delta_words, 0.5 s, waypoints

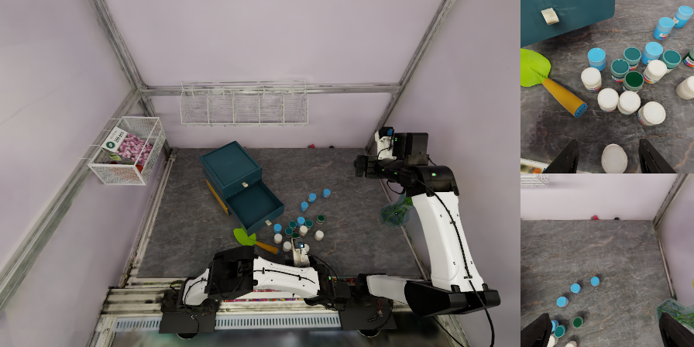R 367 524 462, 2 66 75, 100 -2 -1, 89. L 130 788 243, -12 66 75, 99 -1 16, 53. Camera 891, 1 78 62, 100 -1 0

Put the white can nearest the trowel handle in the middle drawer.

R left 4 up 23 near 42 tipnear 10 ccw 2 tipleft 1 L right 11 down 10 near 11 tipaway 7 cw 8 tipleft 1 open 1
